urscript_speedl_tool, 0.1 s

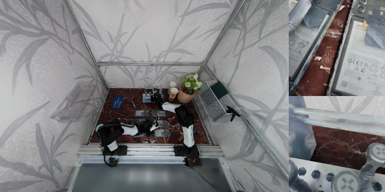R 103 775 641, -18 44 88, 98 0 20, 28. L 84 873 277, 63 76 18, 33 -4 -94, 4. Camera 895, 0 77 63, 100 0 0

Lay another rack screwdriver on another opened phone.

speedl(in_tool([0.005, -0.002, -0.002, 0.03, 0.01, -0.03]), a=5) # right
rq_move(208) # right
speedl(in_tool([-0.001, -0.003, -0.002, 0.00, 0.00, 0.00]), a=5) # left
rq_move(245) # left
